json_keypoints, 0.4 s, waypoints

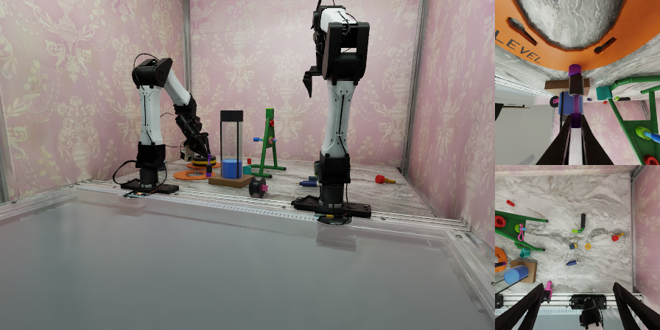R 258 -246 329, 42 1 -91, -1 -100 -1, 94. L 227 199 95, -14 -67 -73, 98 -22 2, 13. Camera -796 -343 273, 92 33 -19, 34 -94 0
{"right": {"points": [207.6, -247.0, 437.4, 258.5, -189.6, 329.0, 257.7, -303.2, 328.1]}, "left": {"points": [243.0, 279.4, 182.2, 242.8, 195.3, 95.0, 210.7, 202.5, 94.4]}}

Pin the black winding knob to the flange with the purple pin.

{"right": {"points": [208.0, -246.6, 437.7, 257.9, -189.4, 328.8, 257.3, -303.0, 328.1]}, "left": {"points": [242.2, 280.4, 175.6, 235.8, 198.8, 87.3, 216.2, 202.9, 87.1]}}
